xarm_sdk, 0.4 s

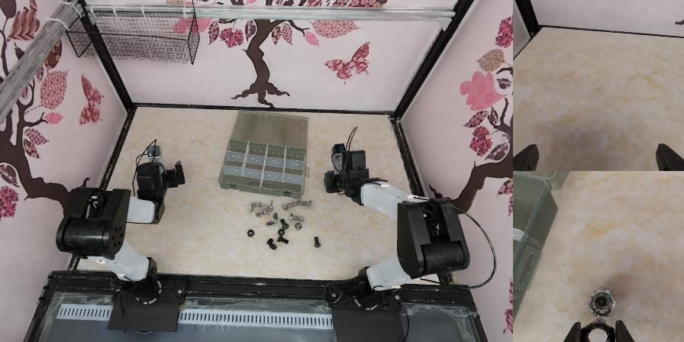R 363 -249 76, 63 10 -77, 15 -99 0, 23. L 387 321 93, 91 10 -39, 12 -99 1, 88. Camera -161 0 897, 55 1 -83, 3 -100 0
right.set_servo_cartesian([363.2, -249.4, 75.5, -179.8, -39.3, 8.6])
right.set_gripper_position(226)
left.set_servo_cartesian([386.8, 320.8, 92.7, 177.9, -66.9, 8.8])
left.set_gripper_position(850)

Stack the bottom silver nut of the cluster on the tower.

right.set_servo_cartesian([382.2, -251.3, 64.6, -179.8, -39.2, 8.8])
right.set_gripper_position(177)
left.set_servo_cartesian([387.0, 320.9, 92.9, 177.9, -66.9, 8.8])
